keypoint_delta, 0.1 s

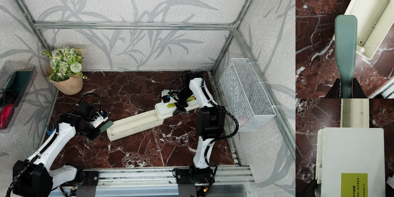R 154 836 480, -49 85 -18, -34 0 94, 85. L -251 880 343, 22 96 16, 75 -6 -66, 20. Camera 991, 2 84 54, 100 -3 0

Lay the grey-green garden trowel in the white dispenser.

R500500500486500537514500462 L532488524492497524526492501
